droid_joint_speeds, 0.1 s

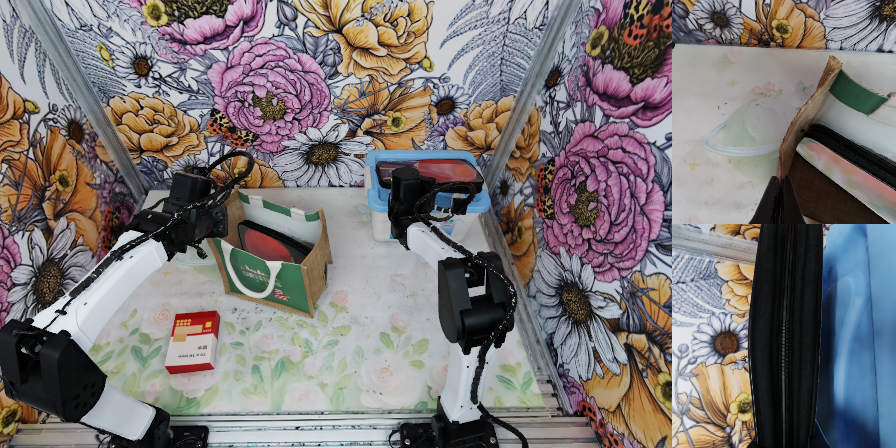R joints 9 111 79 13 44 94, 549 -322 226, 79 -57 -22, -27 -1 -96, 15. L joints -17 89 82 -38 -15 -13, 422 215 239, 73 4 -69, 3 -100 -2, 5. Camera -139 -67 879, 65 -1 -76, -1 -100 0

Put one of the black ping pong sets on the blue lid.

[0.00, 0.00, 0.00, 0.00, 0.00, 0.00, 1.00, 0.00, 0.00, 0.00, 0.00, 0.00, 0.00, 1.00]
